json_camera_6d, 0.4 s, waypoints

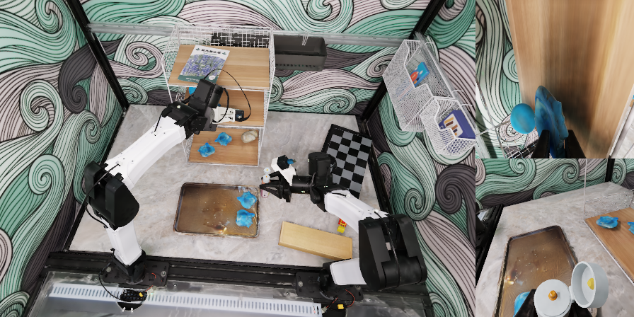R 87 80 834, -94 -2 35, 26 -70 67, 28. L -94 -158 847, 3 -30 95, -4 95 30, 14. Camera 894, 1 -56 -83
{"right": {"position": [0.087, 0.080, 0.834], "rotation": [-0.236, -0.716, -0.657, 0.263, -0.698, 0.666], "gripper": 0.028}, "left": {"position": [-0.094, -0.158, 0.847], "rotation": [0.999, 0.044, -0.015, -0.037, 0.954, 0.298], "gripper": 0.014}}

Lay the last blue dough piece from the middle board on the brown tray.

{"right": {"position": [0.087, 0.080, 0.834], "rotation": [-0.235, -0.715, -0.658, 0.262, -0.699, 0.666], "gripper": 0.000}, "left": {"position": [-0.093, -0.153, 0.851], "rotation": [0.998, 0.062, -0.018, -0.054, 0.954, 0.295], "gripper": 0.000}}
